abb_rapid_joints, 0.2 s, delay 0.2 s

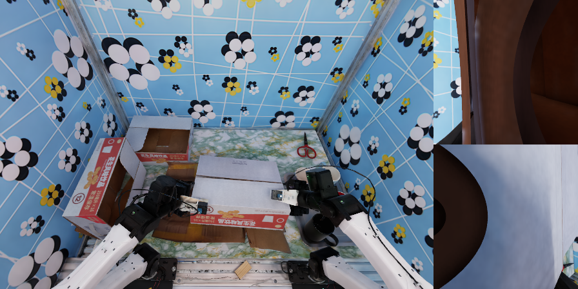R joints 17 50 44 -47 -12 -69, 226 -198 174, 49 37 -79, 86 -11 49, 75. L joints -31 41 38 -33 2 76, 221 159 204, 65 -45 -60, -63 11 -77, 61. Camera -124 62 886, 64 1 -76, 2 -100 1
T_ROB_R: MoveAbsJ [17.3,50.4,43.9,-46.5,-12.1,-69.2], vmax, fine, tool0;
T_ROB_R: g_MoveTo 74.8;
T_ROB_L: MoveAbsJ [-31.2,40.7,37.5,-33.0,2.3,76.2], vmax, fine, tool0;
T_ROB_L: g_MoveTo 60.5;

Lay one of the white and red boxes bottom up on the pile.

T_ROB_R: MoveAbsJ [26.9,44.6,29.5,-21.8,-0.1,-60.4], vmax, fine, tool0;
T_ROB_L: MoveAbsJ [-24.5,33.4,20.3,-11.7,5.9,83.7], vmax, fine, tool0;
T_ROB_L: g_MoveTo 59.7;
